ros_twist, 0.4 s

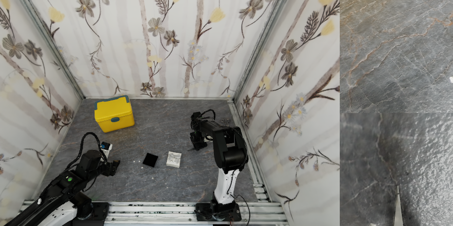R 337 -240 21, 2 0 -100, -95 -30 -2, 35. L 212 217 102, 67 -21 -71, -30 -95 1, 82. Camera -119 -78 886, 64 0 -77, 1 -100 1

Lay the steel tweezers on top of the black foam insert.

right_twist: {linear: {x: -0.001, y: 0.000, z: -0.001}, angular: {x: 0.01, y: -0.01, z: -0.01}}
right_gripper: {position: 0.029}
left_twist: {linear: {x: 0.000, y: 0.000, z: 0.000}, angular: {x: 0.00, y: 0.00, z: 0.00}}
left_gripper: {position: 0.082}
